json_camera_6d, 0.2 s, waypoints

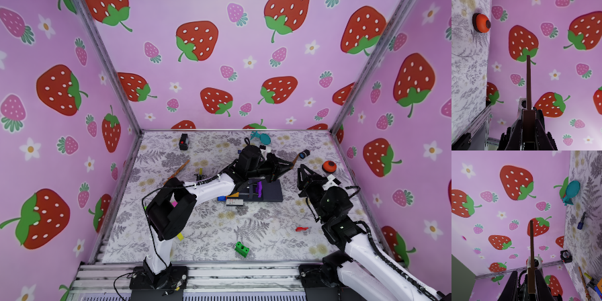R 283 69 760, -19 -72 67, -19 69 69, 18. L 239 58 774, 97 -8 24, 11 -74 -67, 12. Camera 883, 0 -64 -77
{"right": {"position": [0.283, 0.069, 0.760], "rotation": [0.963, -0.007, 0.271, -0.190, 0.694, 0.695], "gripper": 0.018}, "left": {"position": [0.239, 0.058, 0.774], "rotation": [-0.235, -0.669, 0.705, 0.106, -0.738, -0.666], "gripper": 0.012}}

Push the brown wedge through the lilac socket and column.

{"right": {"position": [0.284, 0.077, 0.770], "rotation": [0.966, -0.011, 0.258, -0.173, 0.714, 0.678], "gripper": 0.018}, "left": {"position": [0.239, 0.058, 0.774], "rotation": [-0.235, -0.670, 0.704, 0.104, -0.738, -0.667], "gripper": 0.000}}
